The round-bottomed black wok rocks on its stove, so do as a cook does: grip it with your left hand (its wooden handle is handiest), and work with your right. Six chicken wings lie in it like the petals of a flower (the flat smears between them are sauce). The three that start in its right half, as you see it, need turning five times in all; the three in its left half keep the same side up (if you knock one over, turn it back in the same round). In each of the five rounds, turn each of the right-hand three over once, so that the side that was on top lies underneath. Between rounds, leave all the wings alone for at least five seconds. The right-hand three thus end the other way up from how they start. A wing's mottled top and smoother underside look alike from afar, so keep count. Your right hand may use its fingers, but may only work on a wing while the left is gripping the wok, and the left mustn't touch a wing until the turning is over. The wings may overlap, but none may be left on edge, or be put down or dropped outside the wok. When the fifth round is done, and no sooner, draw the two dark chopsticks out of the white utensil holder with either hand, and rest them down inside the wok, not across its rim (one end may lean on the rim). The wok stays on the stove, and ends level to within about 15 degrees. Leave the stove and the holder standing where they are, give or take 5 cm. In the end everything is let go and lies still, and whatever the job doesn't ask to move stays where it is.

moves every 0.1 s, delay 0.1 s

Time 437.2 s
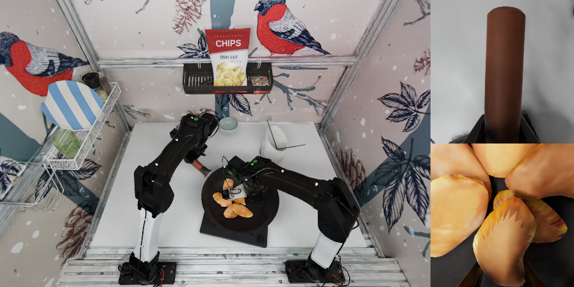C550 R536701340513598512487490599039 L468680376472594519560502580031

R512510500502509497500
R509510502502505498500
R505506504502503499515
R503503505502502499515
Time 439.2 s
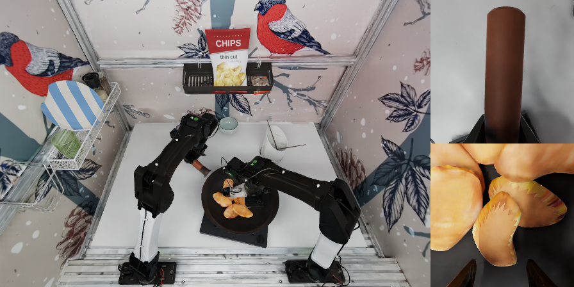C550 R537698338518597513501486599054 L468680376472594519560502580031

hold
hold
R500502500
R500502500
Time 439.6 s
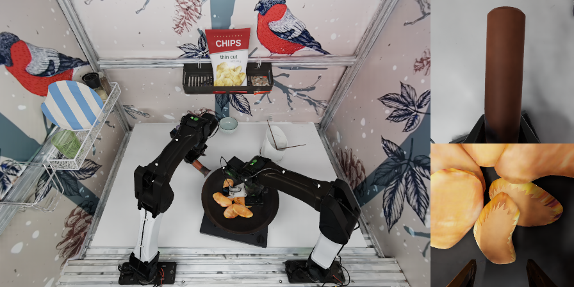C550 R537697338518597513500486599054 L468680376472594519560502580031

R500502500
R500502500
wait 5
R490502501492500502500
R481503503484499504500
R483503502485499504500
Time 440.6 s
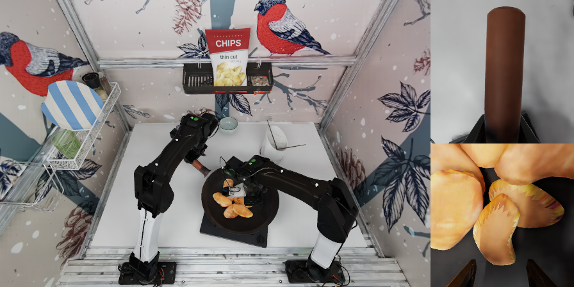C550 R535698339519598511500489599054 L468680376472594519561502580031

R493502497488499504500
R503500491492499502500
R503498492494499501500
R502498495496499501500
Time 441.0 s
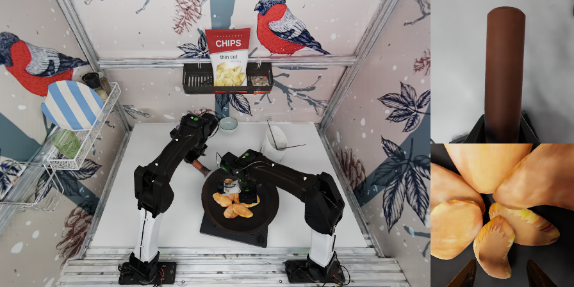C550 R532699340517599503500497600054 L468680376472594519561502580031

R502498497497499502500
R501498499
R501498500
R500498499
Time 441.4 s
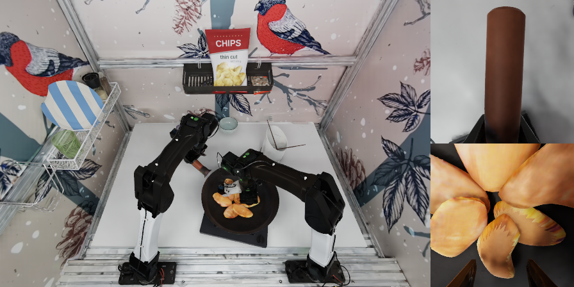C550 R532699339516599500500500600054 L468680376472594519561502580031

R500498499
R500498500
R500498500
R500498500
R501498500
R501498500
hold
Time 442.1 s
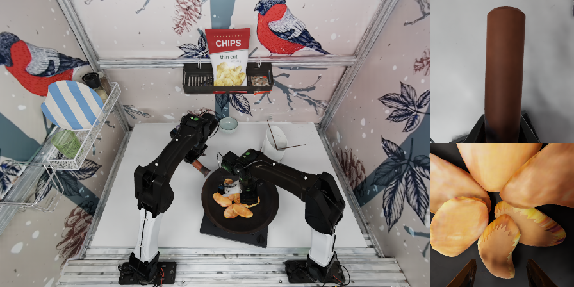C550 R532699339515599499499501600054 L468680376472594519561502580031

hold
hold
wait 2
R501503499501503502494
R501504499503505505494
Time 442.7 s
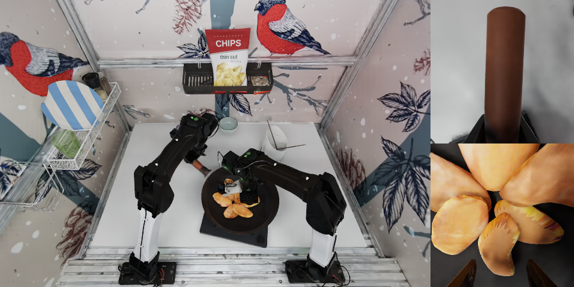C550 R532698339515599500499500600054 L468680376472594519561502580031

R501507501503505505490
R499508504504504505493
R497511507503503504500
R497514506502502503500
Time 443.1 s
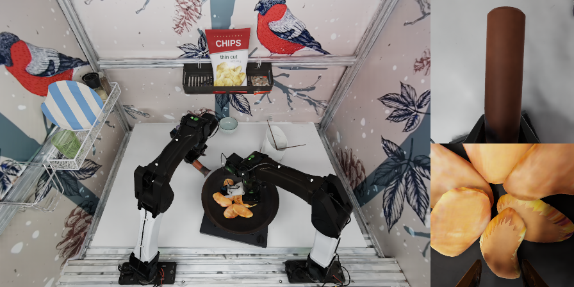C550 R534700338513599501501499600042 L468680376472594519561502580031

R497513506502502503500
R498513506502501503500
R498512506501501502500
R498510506
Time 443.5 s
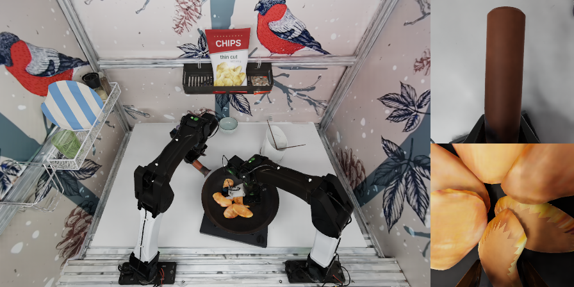C550 R535704338512599501503499600042 L468680376472594519561502580031

R497507506
R497507506
R497506506
R497505506
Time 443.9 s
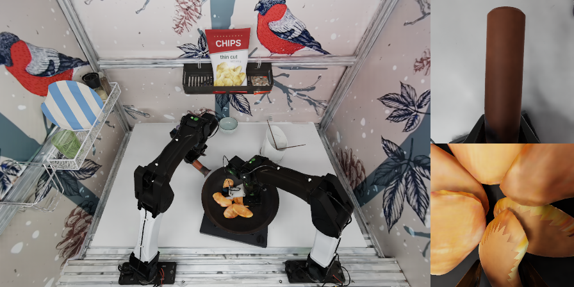C550 R535705338511599501503499600042 L468680376472594519561502580031

R498505505
R498504505
R498504504
R499504503
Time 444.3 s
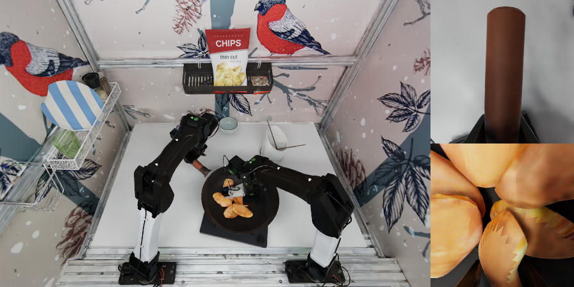C550 R535705339510599501503498600042 L468680376472594519561502580031

R500504502
R500503500
R500503499
R501503499
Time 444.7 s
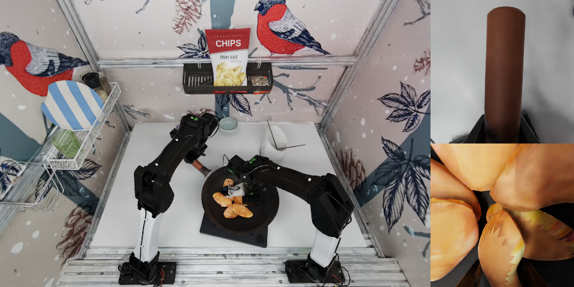C550 R534706340509600502503497600042 L468680376472594519561502580031

R501503499
R500502499
R500503499
R500502499
R500502499
R500502499
R500502499
R500502498495501500494
R500501498490503500494
R501500497483505501490
R502499495477506501494
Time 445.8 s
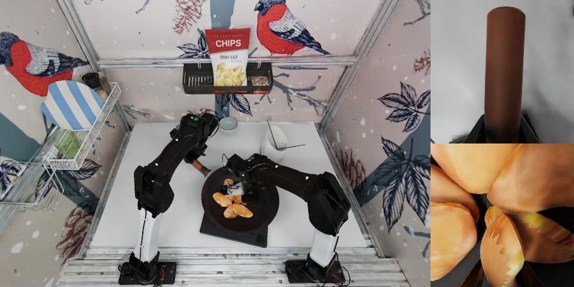C550 R534705340510599498505501600035 L468680376472594519561502580031

R502500493476506502490
R502501491476506501492
R503502490482504501488
R504502489487502500488
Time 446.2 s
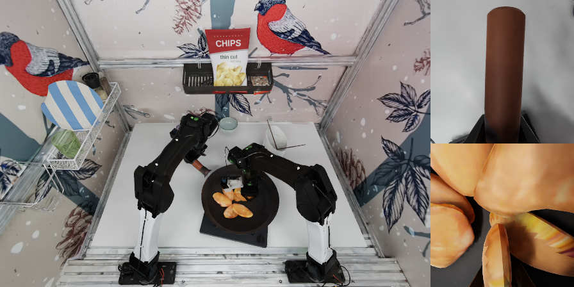C550 R533705341506597478511522597022 L468680376472594519561502580031

R504500490492501499489
R504498493495501499490
R503492494496500498491
R502486494497500498492
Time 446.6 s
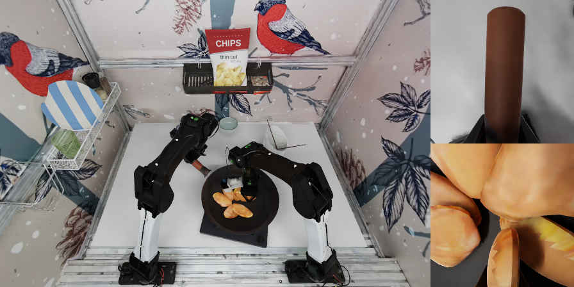C550 R533705340505596471512528595015 L468680376472594519561502580031

R500478493497500498495
R497470493498500499495
R498472493499501500504
R500478492
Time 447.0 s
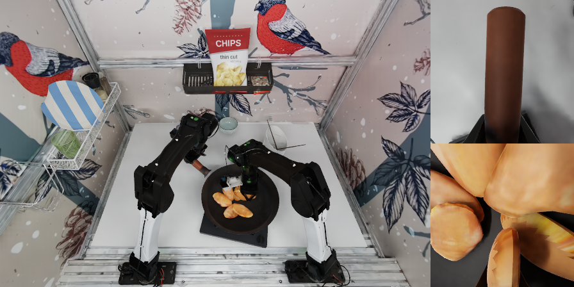C550 R532703341506595470512529595015 L468680376472594519561502580031

R502485490
R501485491
R500486492
R500486492
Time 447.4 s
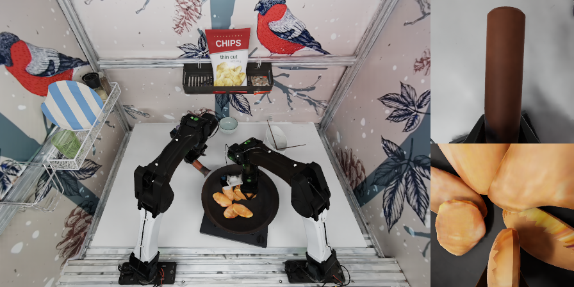C550 R533701340507595469513530595015 L468680376472594519561502580031

R499487494
R498488496
R497489498
R498491499
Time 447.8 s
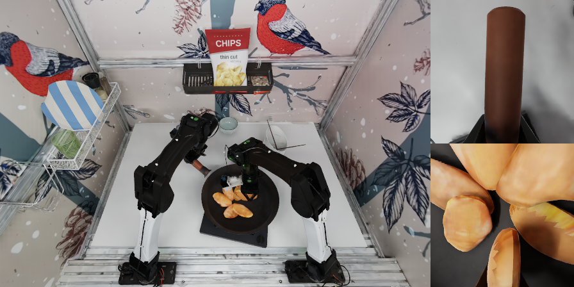C550 R533700339508594467514531594015 L468680376472594519561502580031

R498494500
R499498500
hold
R499502501
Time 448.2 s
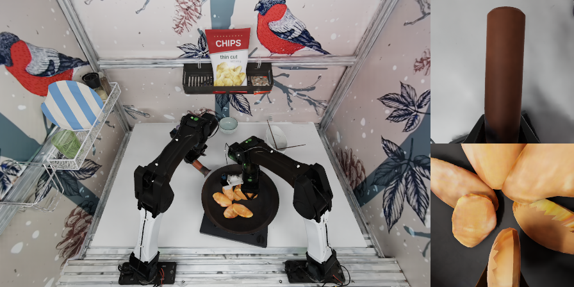C550 R532698338506595469513530594015 L468680376472594519561502580031

R499502501
R499502501
R499502501
R499502501
R500502501
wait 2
R499500501506493503500
R499498502513487506500
R500496503520480509500
R501493507526475511500
R502495514530471510500
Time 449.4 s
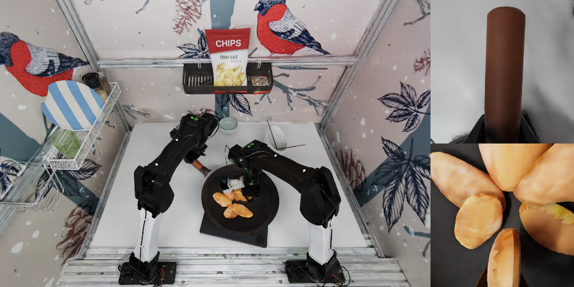C550 R532697336503598478501521598015 L468680376472594519561502580031

R502499519533469509500
R501503522535469506500
R499504524536469505500
R497503525537470503500
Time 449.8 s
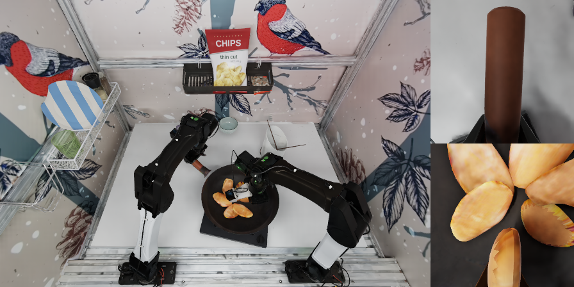C550 R535697336496600506472493596015 L468680376472594519561502580031

R496502526538471501500
R494501525537474499500
R493499524535476498500
R495502525529483500500
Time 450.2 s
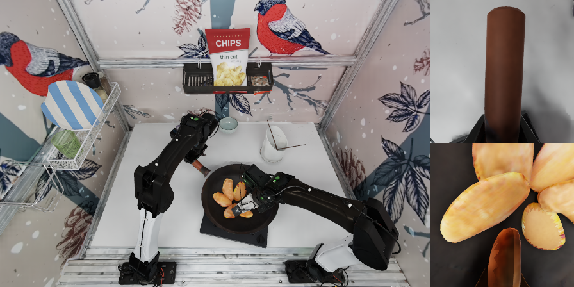C550 R536700337490594532447468578015 L468680376472594519561502580031

R499505526524489502500
R500505524517494503500
R500503522513497503500
R498496519510500503514
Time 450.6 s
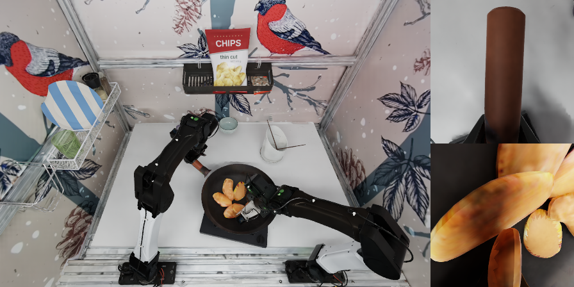C550 R537704339485589544437457565015 L468680376472594519561502580031

R499493515508501502507
R498483503506501501500
R498475492505501500500
R501476488505502500500
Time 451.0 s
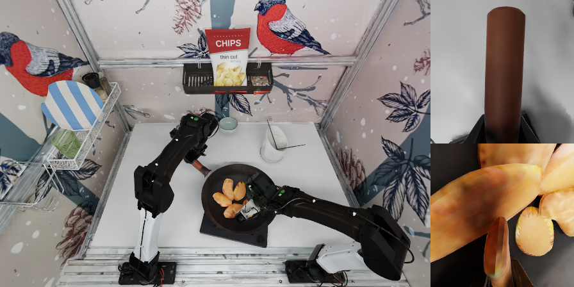C550 R536703341482586547436453561022 L468680376472594519561502580031

R500500500500500500500
R500500500500500500500
R499503502
R499499502
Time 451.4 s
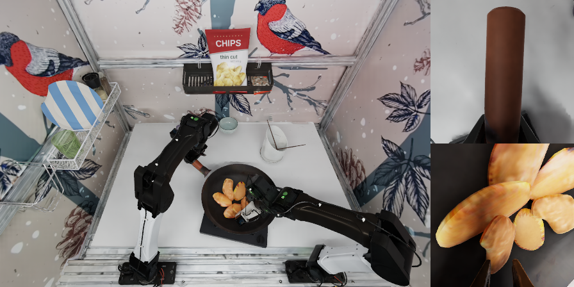C550 R535699338481586547435453560022 L468680376472594519561502580031

R499498504
R498497504
R498497504
R493490512499496495535
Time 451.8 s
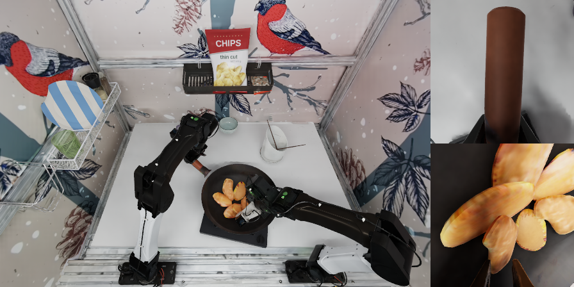C550 R535700337481586547435453560022 L468680376472594519561502580031

R488483520495493490535
R483484528491488484519
R486494529487486480500
R493511523484485478500
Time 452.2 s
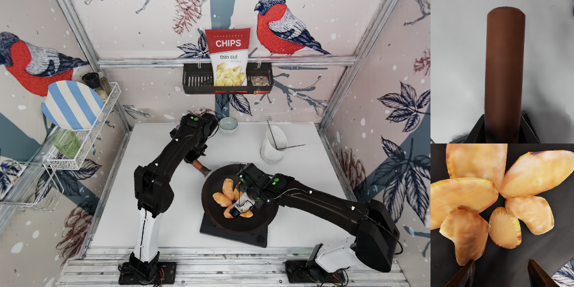C550 R528692345484589543428459556057 L468680376472594519561502580031

R497521517482484477500
R504520506486488483500
R509515499491492489500
R512509494494496493500
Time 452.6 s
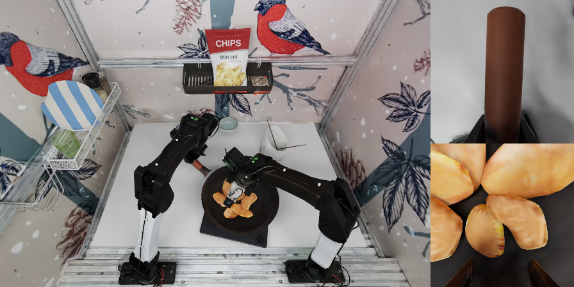C550 R523695352494595531416479550057 L468680376472594519561502580031

R510506496496498495500
R508505499497499497500
R506504501
R505504501
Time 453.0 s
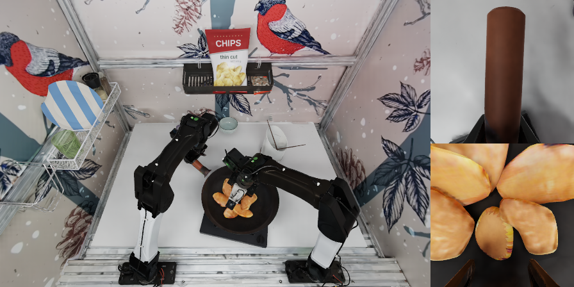C550 R525696351496596527414483548057 L468680376472594519561502580031

R503504501
R501504500
R500503500
R500503500
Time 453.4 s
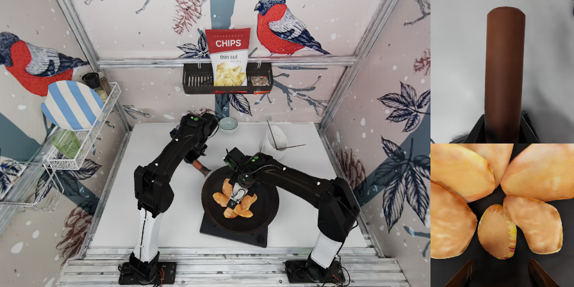C550 R526696351497596527414484548057 L468680376472594519561502580031

hold
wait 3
R500508499499498498500
R499516497498496497500
R499519499498497497500
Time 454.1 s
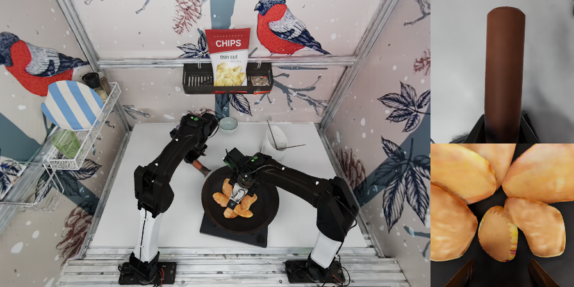C550 R526697351498596526414485548057 L468680376472594519561502580031

R500520501499497498500
R500517502
R500514504
R500512504
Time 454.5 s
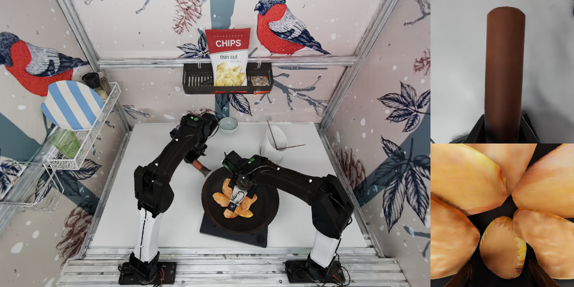C550 R526702351500597524412489546057 L468680376472594519561502580031

R500510504
R500508501
R500506500
R501505499
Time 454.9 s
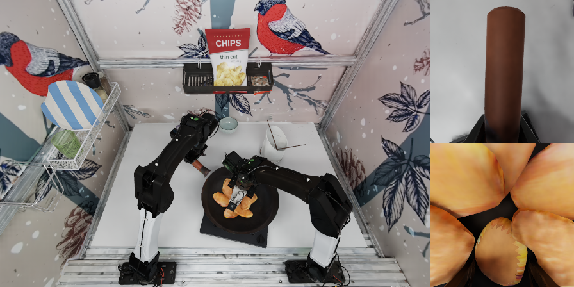C550 R526704353500597524412488546057 L468680376472594519561502580031

R501505498
R501505498
R501504498
R501504498
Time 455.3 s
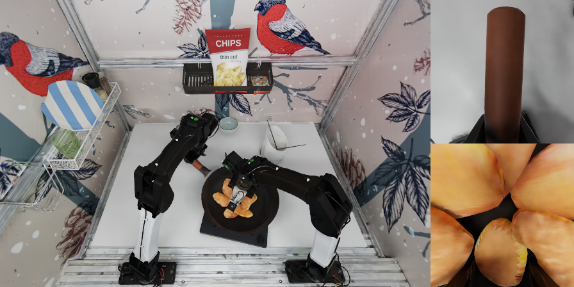C550 R526704353500597524412488546057 L468680376472594519561502580031

R501504498
R501504499
R501504499
R501504499
R501504499
R501504498
R501504499
R501504498
R501504499499500499495
R501504499499500499495
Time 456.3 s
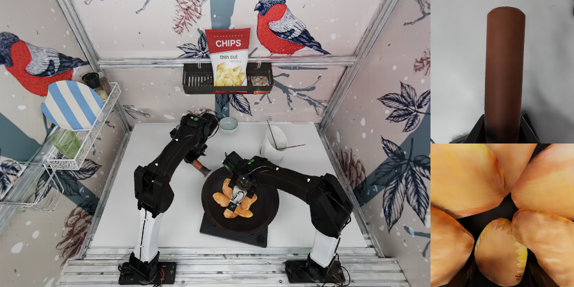C550 R526704353499597525412488546056 L468680376472594519561502580031

R501504499499500499492
R500503499499500500492
R500503500499500500492
R499503500500501500492
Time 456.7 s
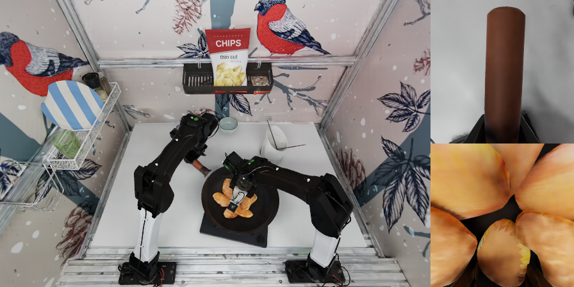C550 R526705352500597524412489545047 L468680376472594519561502580031

R499502500500501500495
R499502500500501500495
R499502500500500500506
R499502500
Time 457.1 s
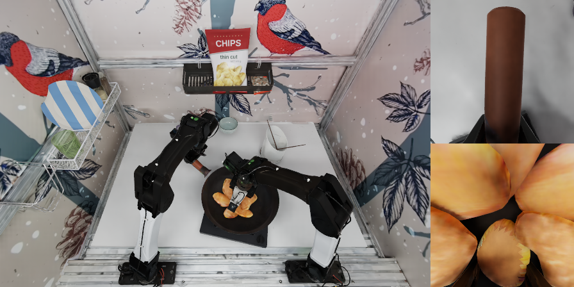C550 R526705352500597524412489545047 L468680376472594519561502580031

R502498502503501498500
R505494504505502495500
R509488505508503492500
R512484506510504490500
R511478503509504491500
R508473501508504493500
R508474501506503494500
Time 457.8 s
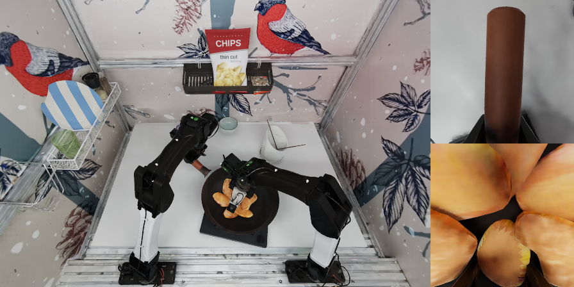C550 R527704352504596528412491546047 L468680376472594519561502580031

R506476501505503496500
R502478502505502499500
R500479502505501500500
R499480502504501500500
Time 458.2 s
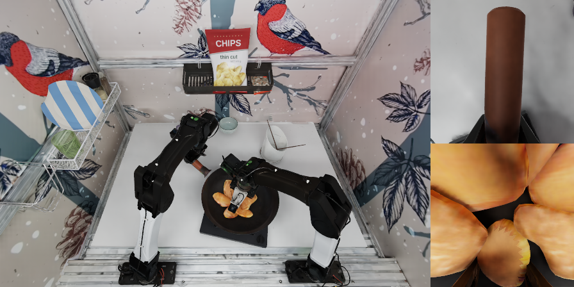C550 R529703352509595529412494547047 L468680376472594519561502580031

R498480502504501501500
R498481502504501501500
R500486501503501501500
R501490500
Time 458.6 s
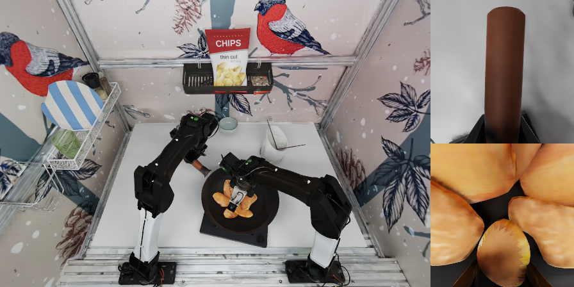C550 R529700352510595531412494548047 L468680376472594519561502580031

R500493500
R499496501
hold
hold
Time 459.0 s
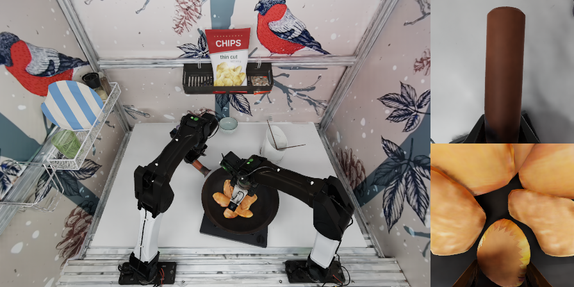C550 R529698352510594532413493548047 L468680376472594519561502580031

hold
R498500499499505507500
R497500497498511514500
R496502495496517521500
R496506493493521526500
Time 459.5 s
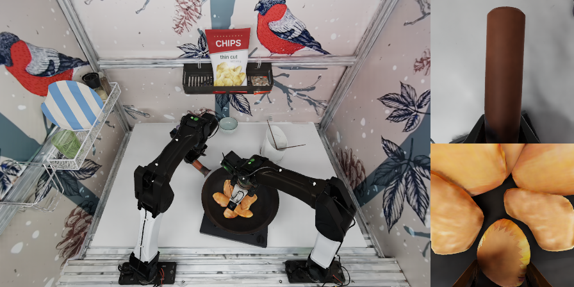C550 R528697352506595532416488552047 L468680376472594519561502580031

R496511494491524528500
R493513495489525529500
R490513495488524528500
R488512496488522527500
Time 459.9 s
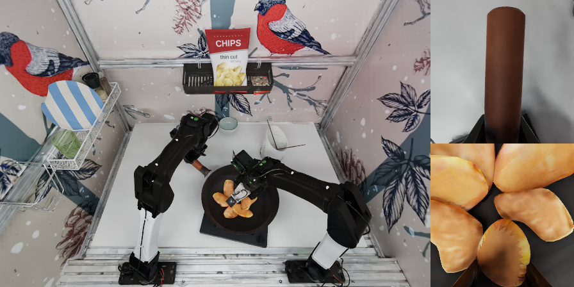C550 R529698349491596526435474571047 L468680376472594519561502580031

R489513499491515521500
R491514502494509514500
R492514504497504509500
R494515505498502506500
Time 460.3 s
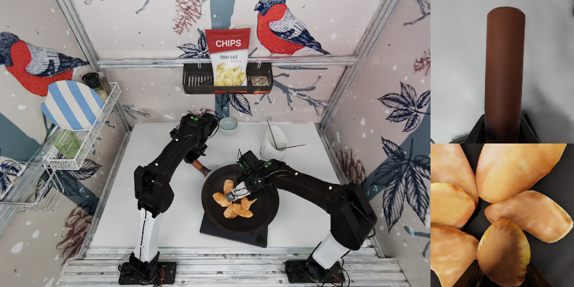C550 R528701348479595522451470582047 L468680376472594519561502580031

R497515504498501505514
R498514503497501503512
R499513501497501503507
R499513500497501502500
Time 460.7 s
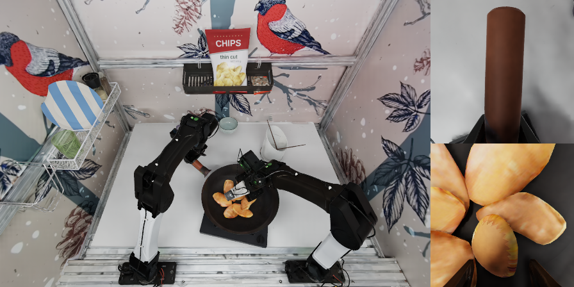C550 R527701350476594524452467582059 L468680376472594519561502580031

R499513500497501502500
R500513499496501502500
R500509497496500501500
R500503496497500500500
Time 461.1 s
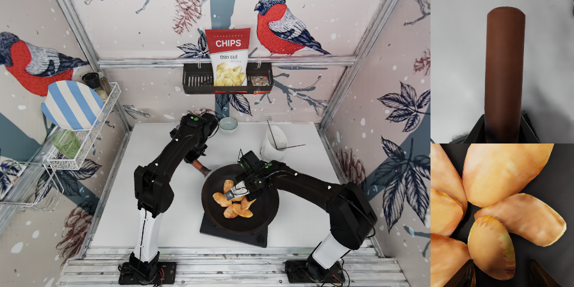C550 R526702350474594523454467582059 L468680376472594519561502580031

R500494492503504490500
R500487490508507481500
R501487492508507482500
R504491497506506487500
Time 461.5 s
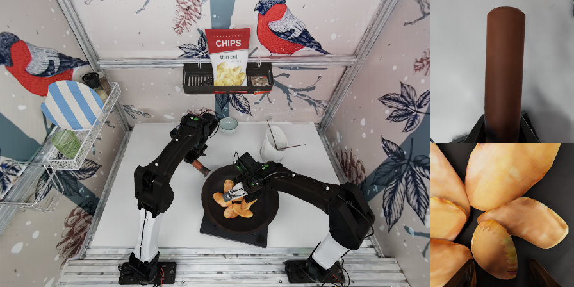C550 R525701348481595526453468582059 L468680376472594519561502580031

R511497502503505492500
R510499503502504494500
R506498503501502496500
R504498503501501496500
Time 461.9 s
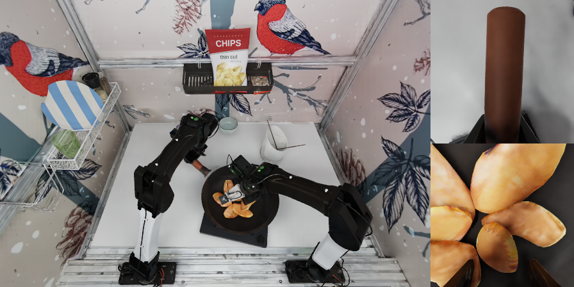C550 R525700347488595529454469583059 L468680376472594519561502580031

R502498503
R500498502
hold
hold
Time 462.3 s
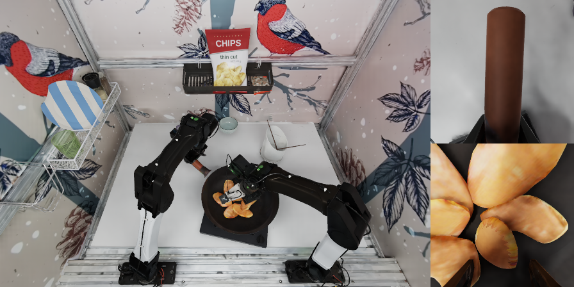C550 R526699347491595530454470583059 L468680376472594519561502580031

hold
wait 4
R498501500497495496495
R497501500494490491495
R496502500491486487492
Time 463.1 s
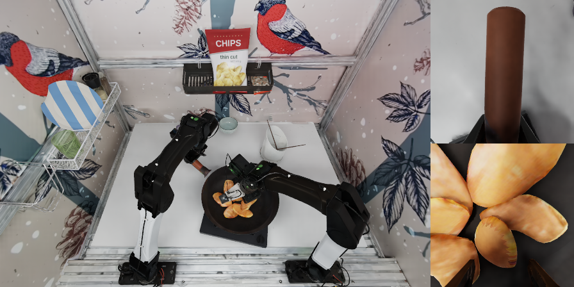C550 R526699348493595529452471583056 L468680376472594519561502580031

R499503497488483485492
R504504493490486488495
R507503490493490491500
R509503489495494494500
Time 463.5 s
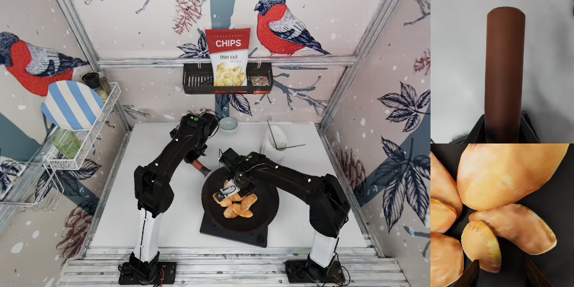C550 R523699351499597523442480579047 L468680376472594519561502580031

R506502492496496497500
R503501494498497498500
R502501495498498499500
R501501496
